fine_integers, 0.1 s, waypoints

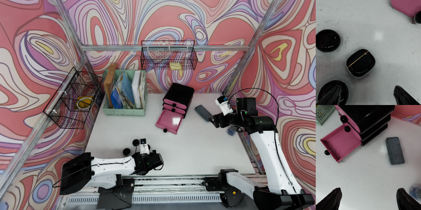R 276 -259 292, 63 26 -73, 38 -93 0, 73. L 170 133 60, 68 -2 -73, 8 -99 10, 71. Camera -127 67 881, 64 -1 -77, -1 -100 0
27627,-25928,29161,-27439,-5388,-10785,7255,17000,13328,5972,28581,1776,11239,7065

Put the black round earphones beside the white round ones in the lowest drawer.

27620,-25875,29238,-27438,-5444,-10691,7350,14997,16911,6667,29424,2330,11542,7094
